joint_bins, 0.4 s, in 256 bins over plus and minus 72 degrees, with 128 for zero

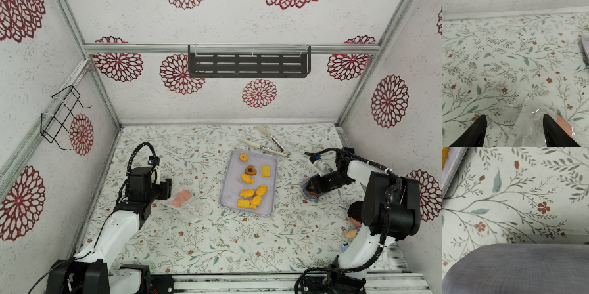R joints -14 105 63 -39 -23 -31, 359 -326 33, 27 33 -90, 37 -90 -22, 37. L joints -4 66 31 -2 3 2, 337 271 126, 80 -11 -59, -14 -99 1, 62. Camera -139 59 877, 65 -1 -76, -1 -100 0

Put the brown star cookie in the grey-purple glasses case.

128 128 128 128 128 128 87 128 128 128 128 128 128 167
